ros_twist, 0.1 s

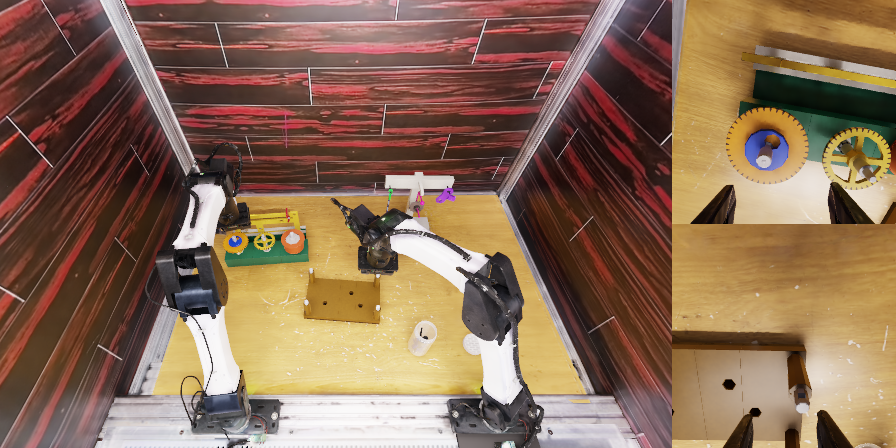R 336 -42 114, 16 0 -99, -5 -100 -1, 40. L 451 362 159, 22 8 -97, 25 -97 -2, 55. Camera -124 62 885, 63 0 -77, 0 -100 -1

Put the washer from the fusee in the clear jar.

right_twist: {linear: {x: -0.002, y: -0.001, z: 0.011}, angular: {x: 0.00, y: 0.00, z: 0.00}}
right_gripper: {position: 0.040}
left_twist: {linear: {x: 0.002, y: 0.017, z: -0.013}, angular: {x: 0.00, y: 0.03, z: -0.02}}
left_gripper: {position: 0.055}
